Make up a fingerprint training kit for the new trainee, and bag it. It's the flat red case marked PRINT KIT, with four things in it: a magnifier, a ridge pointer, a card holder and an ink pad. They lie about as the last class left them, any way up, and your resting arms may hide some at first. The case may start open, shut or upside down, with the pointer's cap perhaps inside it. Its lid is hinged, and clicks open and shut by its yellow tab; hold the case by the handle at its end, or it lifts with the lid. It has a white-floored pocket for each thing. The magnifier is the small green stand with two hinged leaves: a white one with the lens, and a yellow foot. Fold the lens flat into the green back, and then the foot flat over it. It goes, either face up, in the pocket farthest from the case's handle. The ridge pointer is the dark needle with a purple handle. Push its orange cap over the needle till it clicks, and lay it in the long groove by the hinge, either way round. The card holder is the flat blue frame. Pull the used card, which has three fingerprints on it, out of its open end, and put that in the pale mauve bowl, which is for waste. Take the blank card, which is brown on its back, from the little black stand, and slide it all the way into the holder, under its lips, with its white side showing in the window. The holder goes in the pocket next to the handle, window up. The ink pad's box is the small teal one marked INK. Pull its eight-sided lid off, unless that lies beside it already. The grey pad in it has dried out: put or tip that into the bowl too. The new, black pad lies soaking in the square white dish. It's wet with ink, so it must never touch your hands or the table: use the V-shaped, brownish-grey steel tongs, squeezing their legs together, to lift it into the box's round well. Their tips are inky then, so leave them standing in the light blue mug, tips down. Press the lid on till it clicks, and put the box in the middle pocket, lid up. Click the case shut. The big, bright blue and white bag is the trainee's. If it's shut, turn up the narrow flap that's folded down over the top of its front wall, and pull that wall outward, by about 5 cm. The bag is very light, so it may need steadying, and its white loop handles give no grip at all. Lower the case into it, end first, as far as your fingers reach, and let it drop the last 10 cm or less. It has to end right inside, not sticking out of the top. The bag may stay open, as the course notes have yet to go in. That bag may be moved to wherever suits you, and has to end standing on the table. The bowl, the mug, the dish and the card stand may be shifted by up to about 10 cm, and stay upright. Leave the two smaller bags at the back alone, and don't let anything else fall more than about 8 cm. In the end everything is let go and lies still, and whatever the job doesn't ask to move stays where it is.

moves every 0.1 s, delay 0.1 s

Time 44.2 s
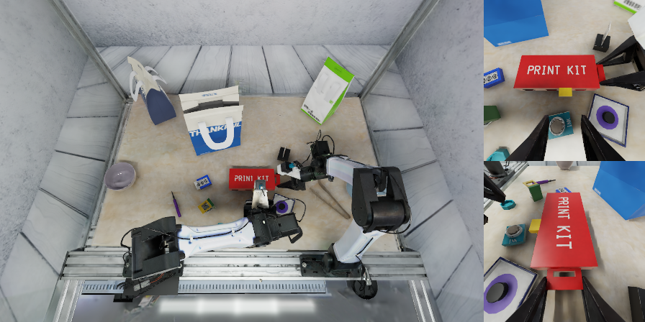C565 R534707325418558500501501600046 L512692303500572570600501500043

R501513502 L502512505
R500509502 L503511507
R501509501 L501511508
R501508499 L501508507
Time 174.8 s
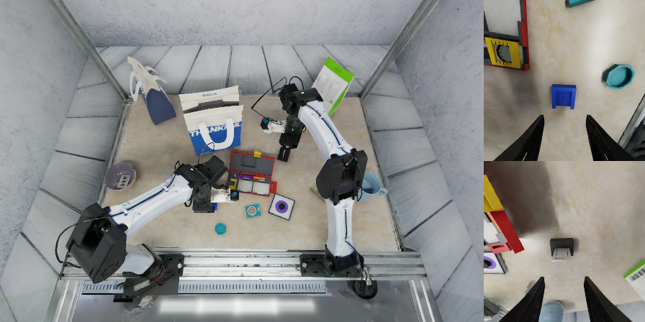C565 R545688357502600500535499594054 L468699303502600502499502400057

R499499500 L496500499
L498499500
hold
hold
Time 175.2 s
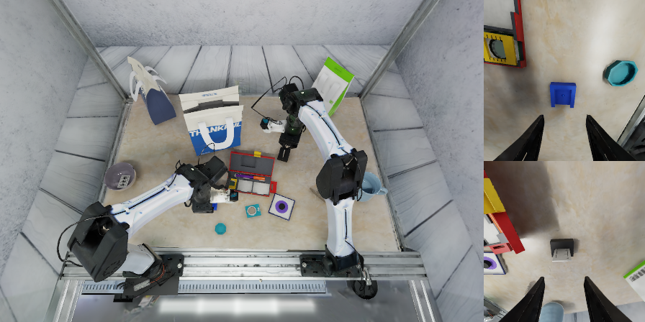C565 R545688357501600500535500594054 L466700303500600502498502400057

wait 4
R499506498499499498500 L501506502500502500500
R498512497498498496500 L500512502
R499518496497498494500 L500518503500504500500
R498521495497497493500 L500521503500504500500
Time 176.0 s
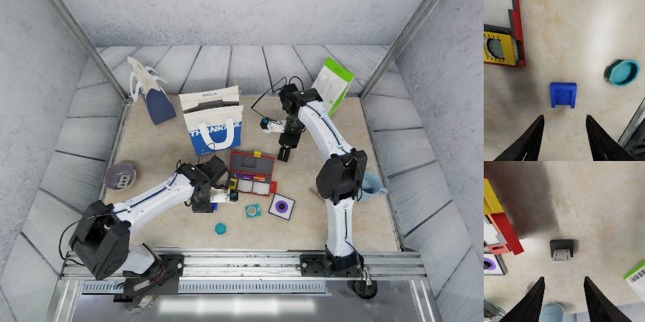C565 R544688357502600500535499594054 L467701303499600501497501400057

R499520496498498494500 L499519501500503500500
R501521497498499495500 L499517500
R502519499499499496500 L499515499
R502517501499500496500 L499515498
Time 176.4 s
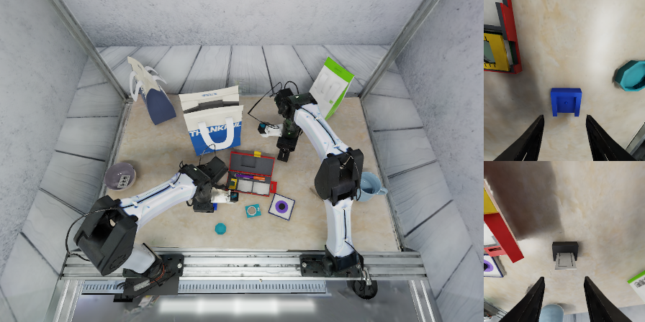C565 R544692356505600498533500594054 L467705304499600502495501400057

R502515501499500497500 L498516498
R502515501 L498516498
R502517499499499497500 L498515498
R503516498499500497500 L498513497
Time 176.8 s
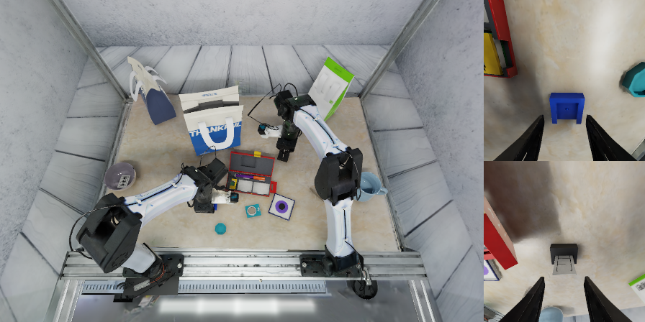C565 R544695356505600499533500595054 L467708304500600502495502400057

R502512499499500497500 L498510497
R502507501 L498508497
R502505501 L498507497
R502505500 L497506496
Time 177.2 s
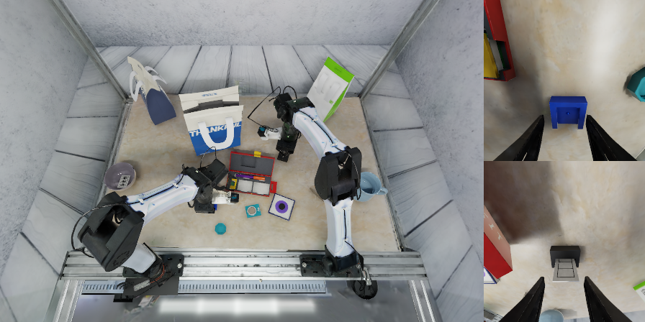C565 R544697356505600498533500595054 L467709305500600502495502400057

R502505500 L497505496
R501505500 L498503498
R501505499
R500505499
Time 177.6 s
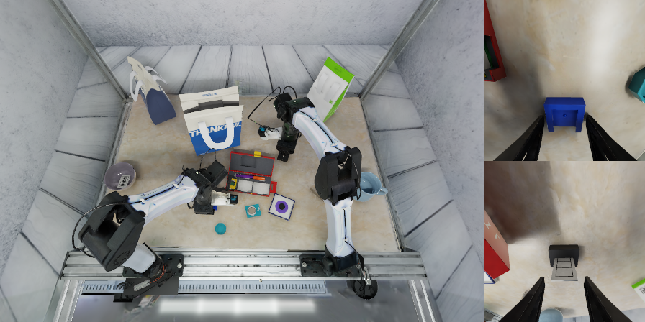C565 R544697356507600499533499595054 L466711304499600501495501400057

R499505499
R499504499
R500504499
R500504499
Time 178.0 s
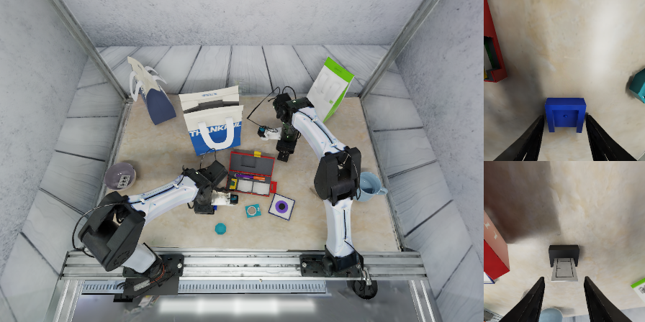C565 R544697356508600499532499595054 L466711304500600502494502400057

R500502499
R500501500
hold
R500500500500500500460 L500500499500501500460
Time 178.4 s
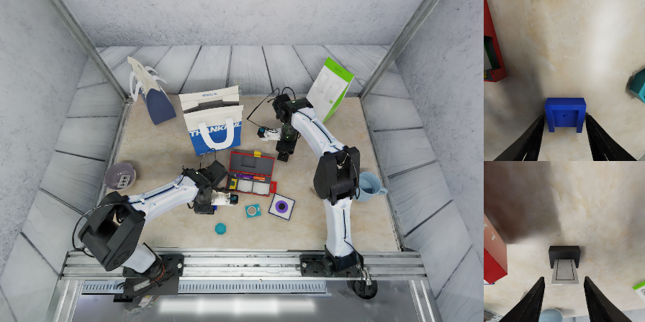C565 R544698356508600498532499595054 L466711304500600502495502400057

R500499500500500500460 L500500499500501500460
R500499500500500500464 L500500499500500500460
R500499500500500500466 L500500499500500500460
R500499500500500500466 L500500499500500500460
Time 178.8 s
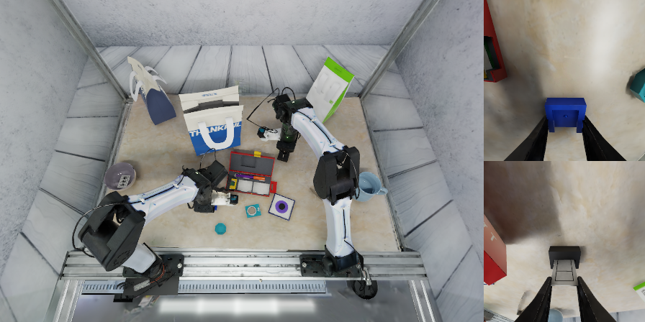C565 R544699356508600498532500595034 L466711304500600502494502400044

R500499500500500500466
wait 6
R500492500
R500485500
R500478500
R501476499
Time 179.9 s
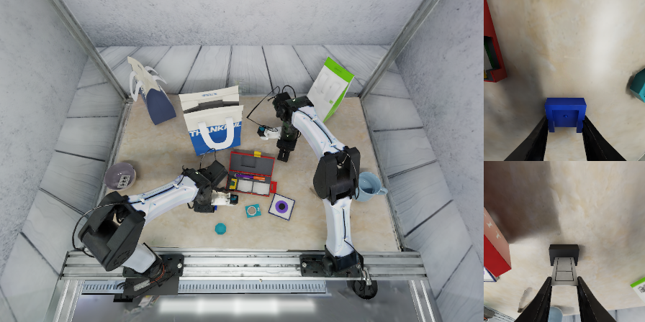C565 R544695356508600498532499595034 L466711304500600502494502400044

R501470497
R502465495
R501465488501500497490
R502469480504501495490
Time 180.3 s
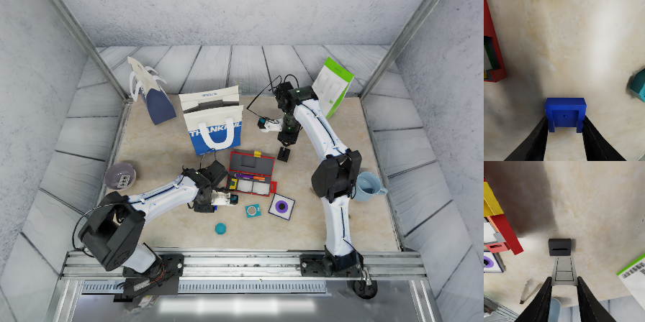C565 R543685359507600502532496595034 L466711304500600502494502400044

R502481471507502492490
R500480473514502492490
R498479482521503494490
R497481491526504495490
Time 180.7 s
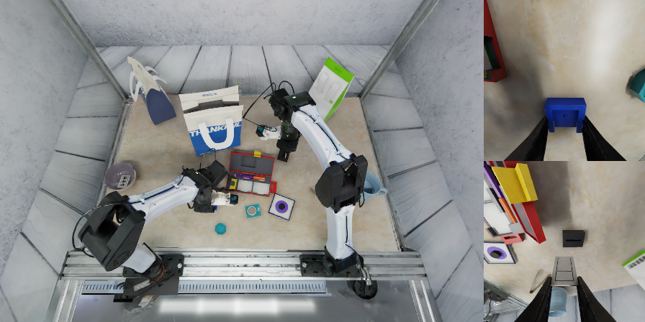C565 R543683348515599502531493595034 L466711304500600502494502400044

R497485495527505497490
R498488495527505497490
R497488495528505499490
R497487496528506500490
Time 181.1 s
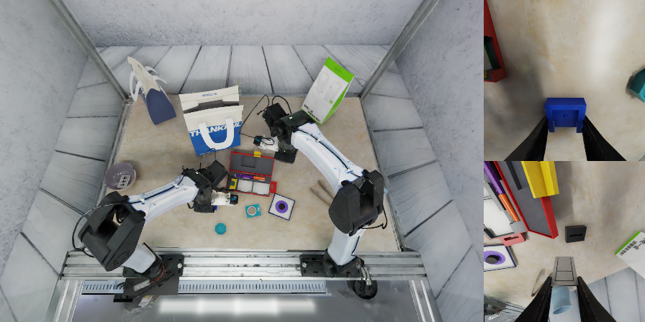C565 R542681340522596519531475591034 L466711304500600502494502400044

R495485489534507503490
R494485484540509505490
R493484478544510509490
R491480481547511514490
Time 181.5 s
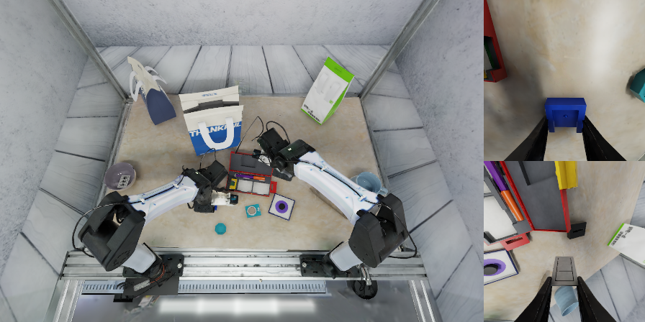C565 R541683332525589537532456584034 L466711304500600502494502400044

R491479485547512519490 L500489499
R491479486546513523490 L500477499
R491479485544513527490 L508469498499495498490
R492478483543513531490 L518461499500489495490
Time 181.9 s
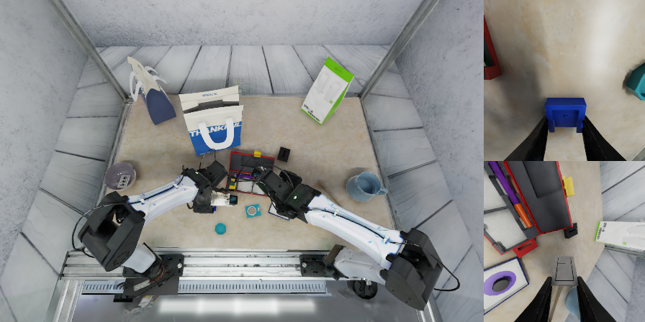C565 R538683319518570569541430559034 L465710303498600500494500400044

R493477482540513535490 L531459500501482491490
R494476480538513537490 L538461496499477489490
R495476479536512540490 L541462492497473488490
R496477477534512542490 L542462490496471487490
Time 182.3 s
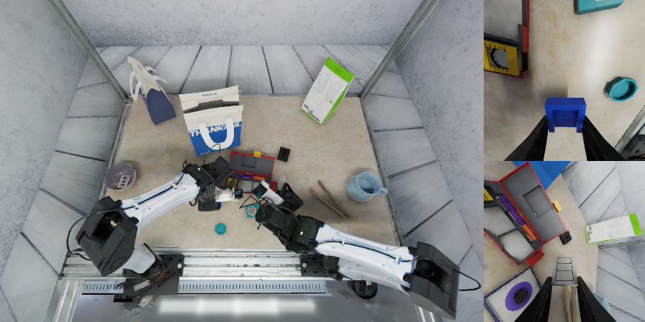C565 R534682310507547588559427534034 L472701303503600500509500400044

R501478487526511534490 L541461488494470487490
R504478497518510526490 L541460486493469487490
R507480504512509519490 L541459485492469487490
R508485503508507513490 L541458483491469487490
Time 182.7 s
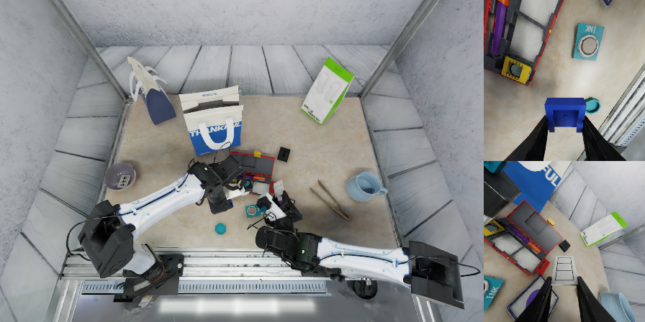C565 R531680304501530595576438518034 L483693299512599497535493406044

R508489502506506509490 L539458482490470488490
R508491502506505508490 L538457483489470488490
R506493502504504506490 L538461491488471488490
R504495501503502504490 L539465499487471489490
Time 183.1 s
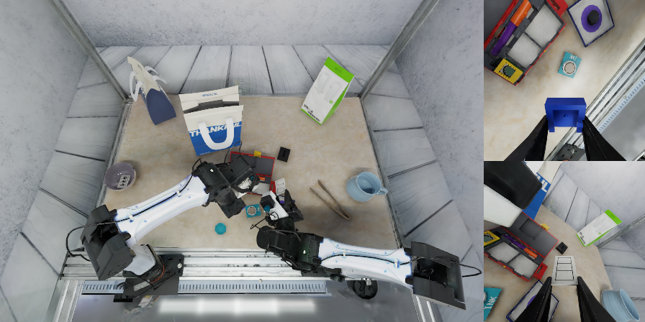C565 R532678305503525597581443512034 L493684294521597492557481420044

R501497501 L540474513486472490490
L542483522485474492490
L541489530485475492490
L539490535485475492490
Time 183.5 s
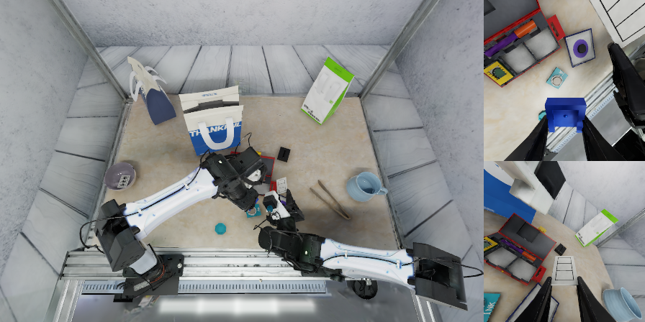C565 R533676305504523597584446510034 L504679297530595487574468440044

L536490539485475491490
L535491539485475491490
L533494540484476491490
L532496540484476491490
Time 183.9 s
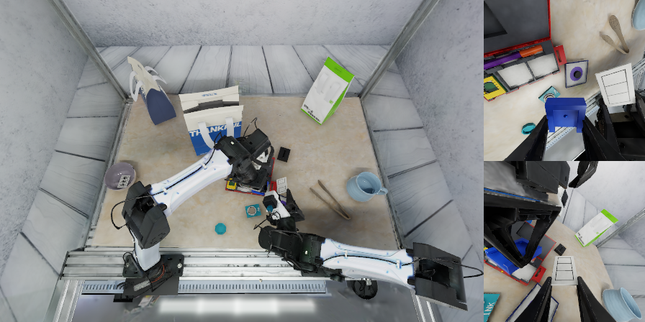C565 R533676305504523597583445510034 L514680310538591482584458466044

L529498540484477491490
L526499539484478491490
L524498534485480492490
L522497530486482492490
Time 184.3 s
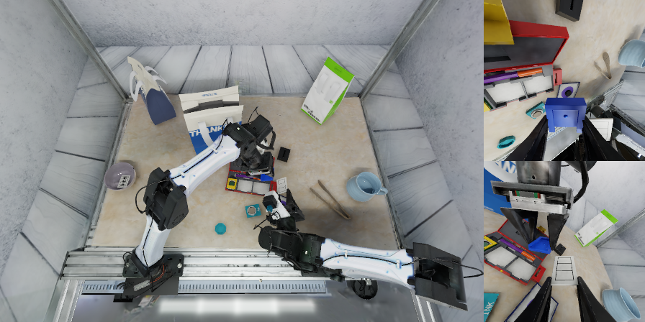C565 R533676305504523597583445510034 L522683323547586479587451493044

L521493515490488493490
L521490503494493494490
L521487495497497495490
L523485494499498495490
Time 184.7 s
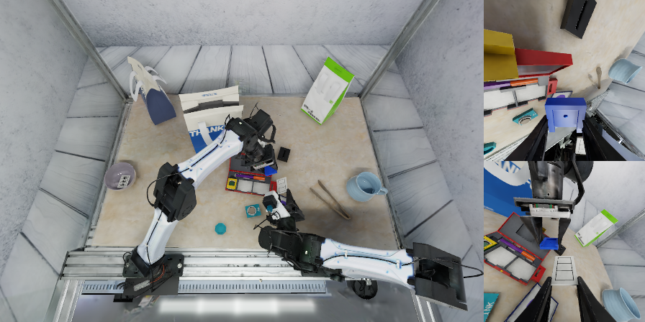C565 R533676305504523597583445510034 L525685328551583477586449509044

L526486492500499495490
L526489490500500496490
L521491495500500496490
L515492500501500496490
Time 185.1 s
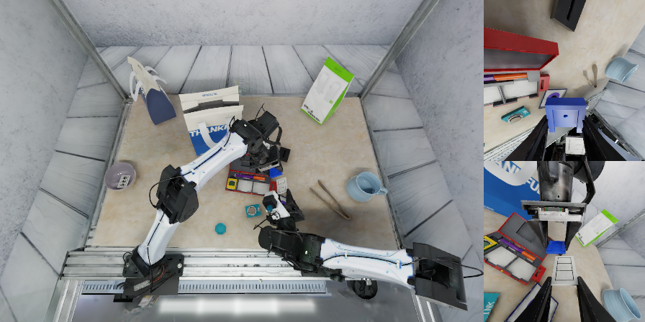C565 R533676305504523597583445510034 L530683324552582477585449510044

L510492503501499496490
L509492503501500496490
L509492503501500496490
L509492503502500496490
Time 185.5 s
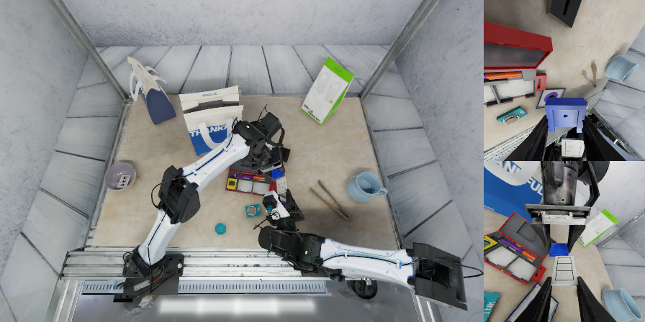C565 R533677305504523597583445510034 L531683324552582476585449511044

L508493502501500497490
L506495502
L504496501
hold
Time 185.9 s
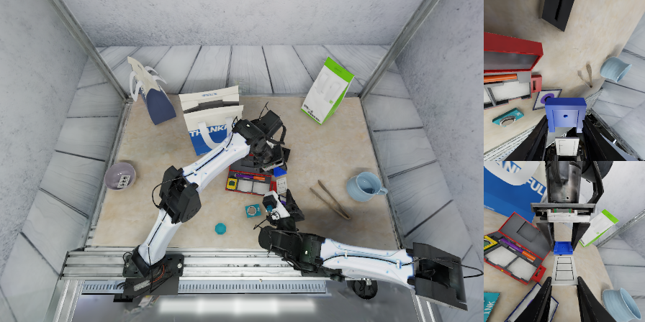C565 R533677305504523597583445510034 L533681325555581478584446510044

L500501498
L500501499
L500501499
hold
hold
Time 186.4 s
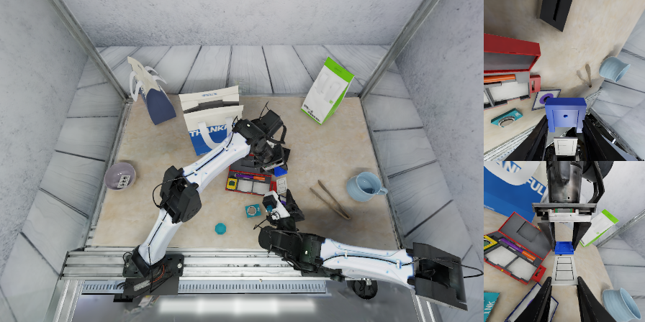C565 R533677305504523597583445510034 L533681325555581478584446510044

hold
hold
hold
hold
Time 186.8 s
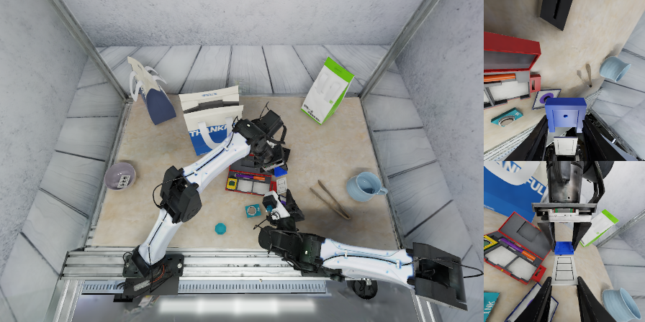C565 R533677305504523597583445510034 L533681325555581477584446511044

hold
R500500503
R500501506
R499501505
R497500506
R496499507
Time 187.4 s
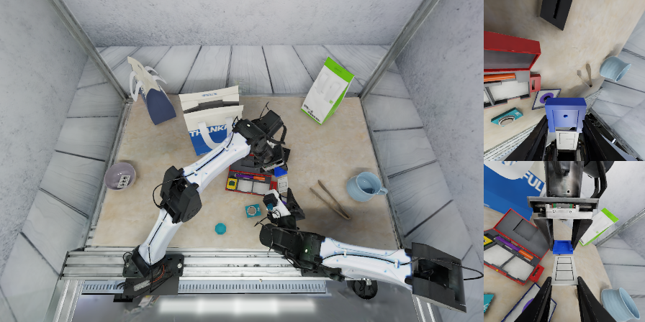C565 R534678306505524597582444510034 L533681325555581477584446511044

R497499506
R496498504
R494497501
R495497501
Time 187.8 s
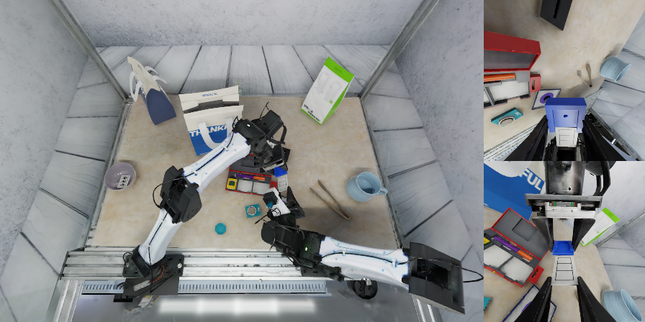C565 R534678308505524597582444510034 L533681325555581477584446511044

R496497501
R497497501
R497497500
R498498500
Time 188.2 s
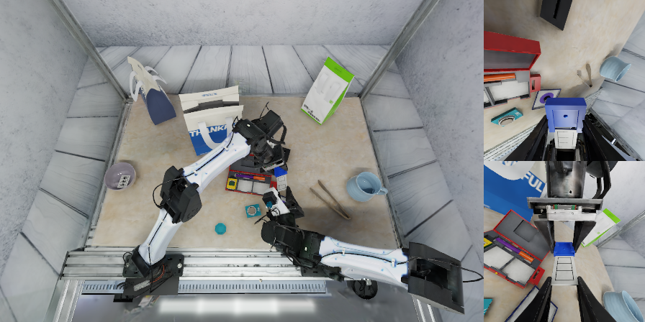C565 R533678308504524597582444510034 L533681325555581477584446511044

hold
hold
R500499502
R500500504
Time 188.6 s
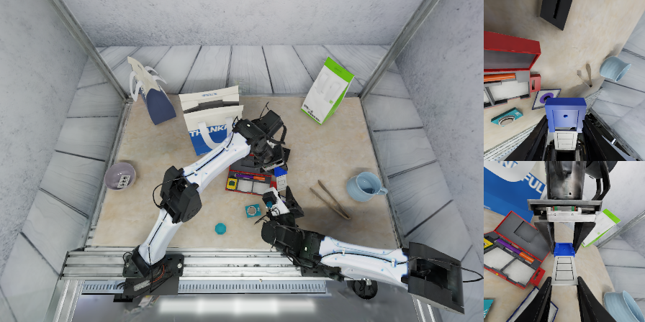C565 R533678308504524597583445510034 L533681325555581477584446511044

R500501505
R500502506
R500503506
R500503507
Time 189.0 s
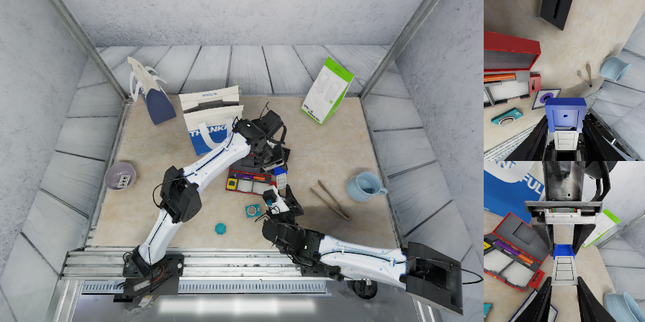C565 R533678310504523597583445510034 L533681325555581477584446510044

R500502505
R499501503
hold
hold
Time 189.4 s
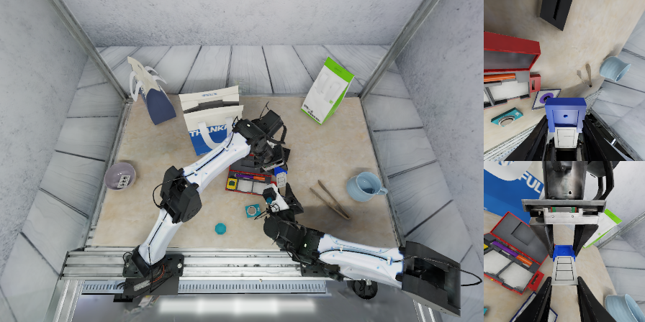C565 R533678311504523597583445510034 L533681325555581477584446510044

hold
R500503506
R500504511
R500505516
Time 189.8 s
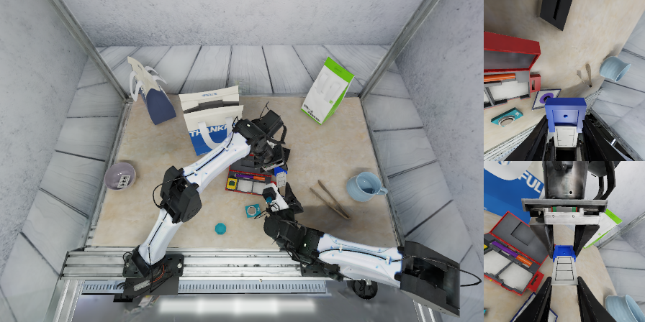C565 R533678311504523597583445510034 L533681325555581477584446510044

R500505517
R500504511
R500503510
R500504509
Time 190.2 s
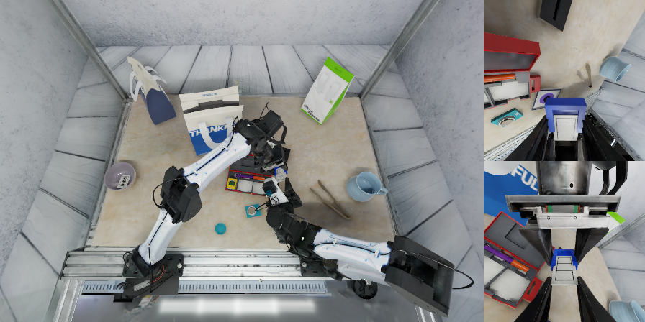C565 R534680317504524597583445510034 L533681325555581477584446510044

R500504508
R500504508
R500504507
R500503506
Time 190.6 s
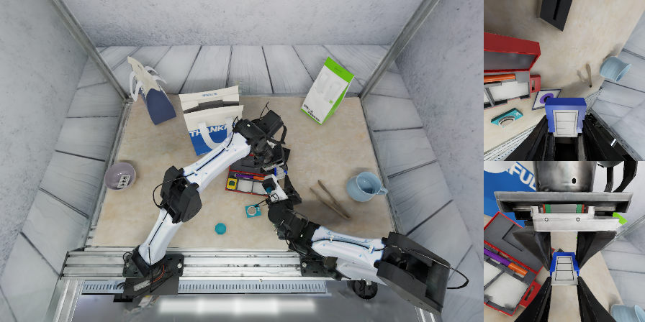C565 R534680320504523597583445510034 L533681325555581477584446510044

R500503506
R501504507
R501504507
R501504505 L500499497
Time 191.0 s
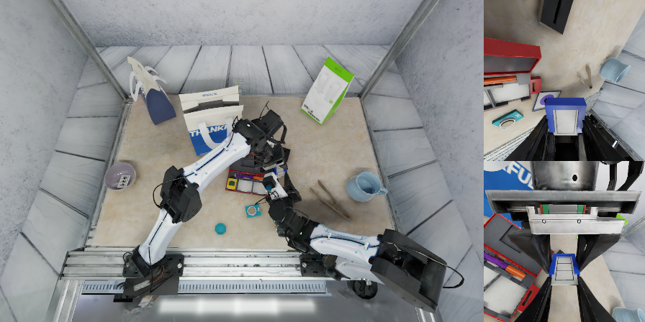C565 R534681322504523597583446510034 L533681326555581479584446510044

R501504502 L500499495
R501504501 L501499494
R501504501 L501499494
R501504501 L501500494
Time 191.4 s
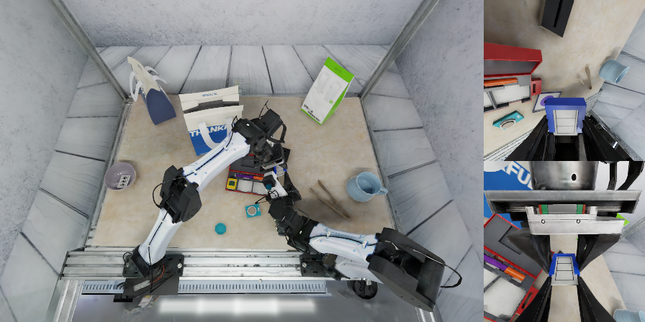C565 R534681322503523597583446510034 L533681327555581480584446510044

R501503501 L501500494
R501503501 L501500494
R501503501 L501500494
R501503501499500498516 L501499494
R501503500499500498516 L501500494
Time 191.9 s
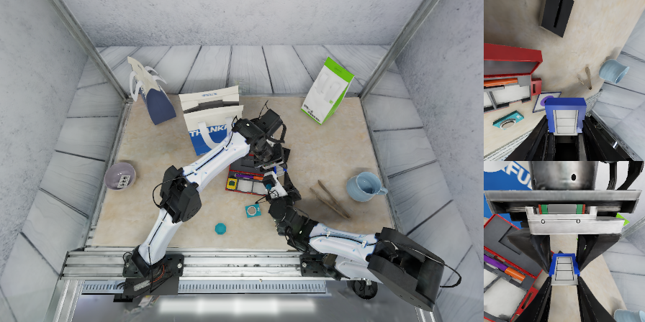C565 R534681322503523597583446510035 L533681327555581480584446510044

R501503501499500498515 L501500494
R500502499
hold
hold
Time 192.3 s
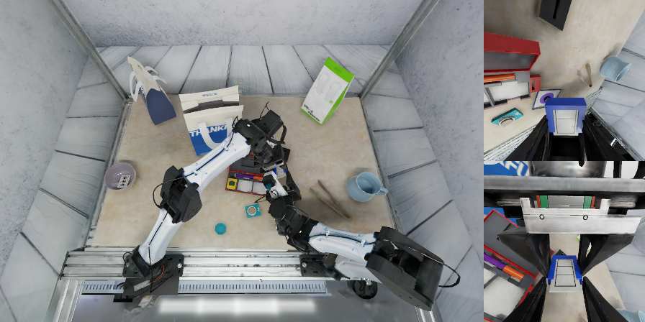C565 R534682323504524597582444510049 L533681325555580477584446510044

hold
hold
R499497491
R499494483
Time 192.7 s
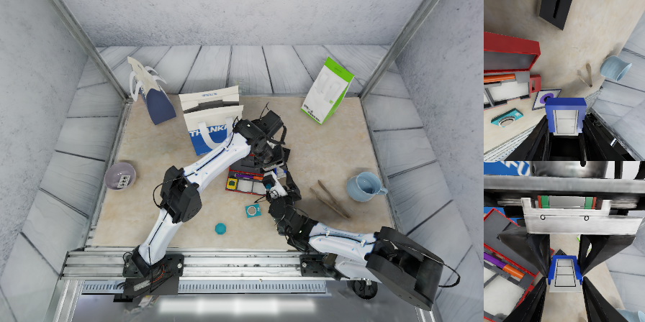C565 R534682322504524597582444511049 L533682325555580477584446510044

R500492476 L499499502
R502491473 L498498506
R504496481500503501500 L495503509510507501490
R507500490499504500500 L493509507517515502490
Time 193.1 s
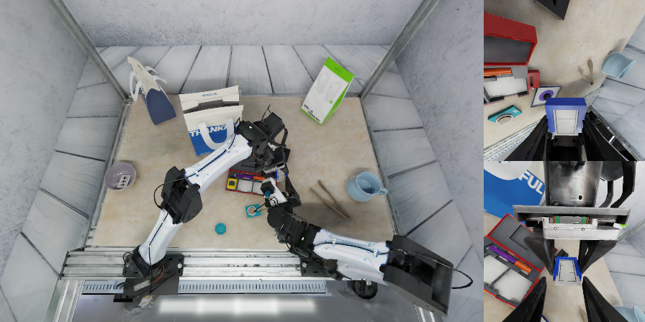C565 R532679316501523597582445513049 L534682322554580474584447510044

R524501490488506503500 L490514505523524504490
R536499484478507508500 L487519504526529506490
R544495479469507513500 L486519502527533507490
R549503475462507512500 L485521502526534508490
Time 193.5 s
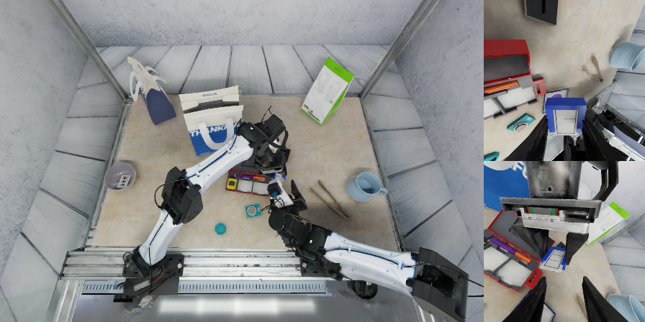C565 R538677313503533594586451515049 L532685322548585477584448484044

R552518469456505508505 L483522502525535509490
R551524464453503507505 L481522503525536510490
R547521460453501509505 L480523503523537510490
R541514459454499512500 L480521503522538511490
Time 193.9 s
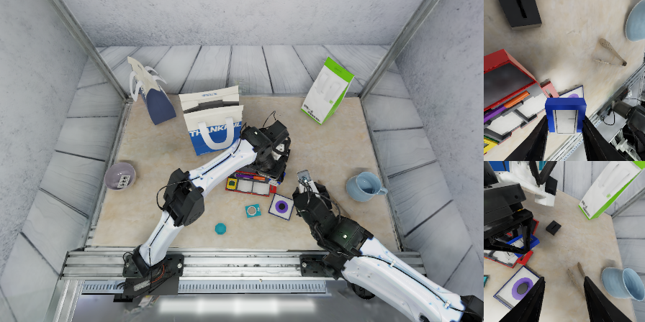C565 R555677308506564577594470517054 L529690321537591482574459447044

R535509458456496514500 L480519504521539511490
R530507458456494516500 L480519504520539511490
R511507465468490513500 L479520504519540512490
R494504474481487510500 L479520504518540513490
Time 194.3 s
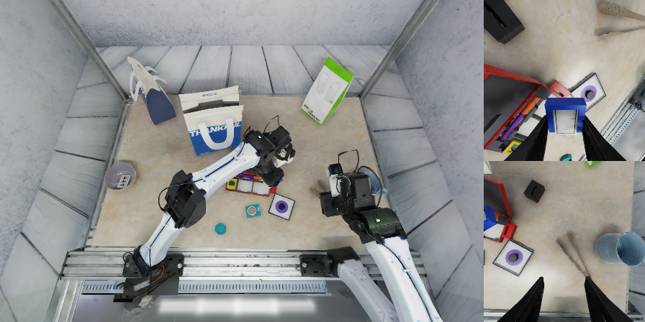C565 R573678300504589545599490512056 L526693320527596487551475418044

R482501481492486507500 L479517504517541513490
R488496488497491505500 L479516504515541514490
R492495493499495503500 L478517504514540515490
R494495495499496502500 L477517504513540515490
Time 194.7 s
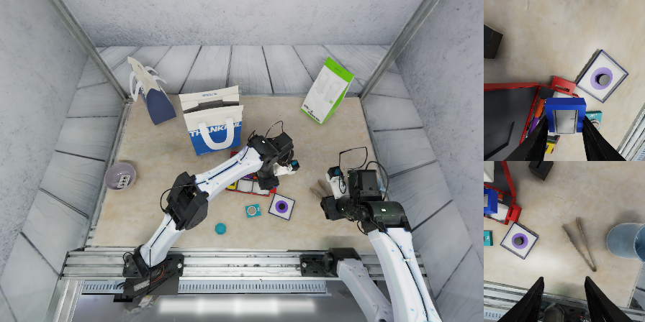C565 R572681295494594533598498521056 L523696319515599494517491402044

R497494497 L480525505510531513490
R498495499 L483530505507523511490
R499497500 L489522508506514507490
L494513510505508504490
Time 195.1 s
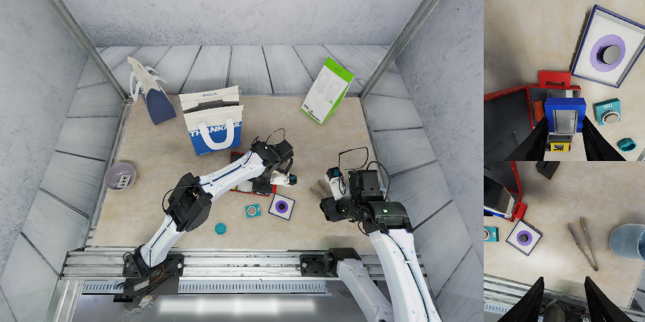C565 R571679294492594532597500524056 L518702318505600497489497401044

L497507509505505503490
L496506508504503503490
L495506507503502504490
L495506506503502504490
